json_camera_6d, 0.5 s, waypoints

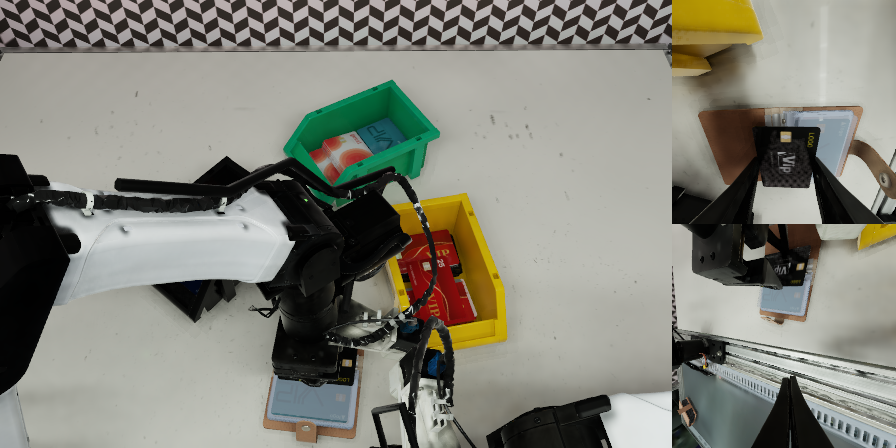R 36 233 594, -43 21 88, 90 19 39, 0. L -21 150 732, 6 60 80, -12 80 -59, 53. Camera 715, 0 -58 -81
{"right": {"position": [0.036, 0.233, 0.594], "rotation": [0.079, -0.959, 0.273, 0.902, 0.186, 0.391], "gripper": 0.000}, "left": {"position": [-0.021, 0.150, 0.732], "rotation": [0.991, 0.063, -0.121, -0.123, 0.796, -0.592], "gripper": 0.053}}

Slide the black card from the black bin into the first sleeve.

{"right": {"position": [0.036, 0.234, 0.594], "rotation": [0.079, -0.959, 0.272, 0.902, 0.185, 0.390], "gripper": 0.000}, "left": {"position": [-0.022, 0.155, 0.744], "rotation": [0.992, 0.082, -0.094, -0.122, 0.799, -0.588], "gripper": 0.049}}
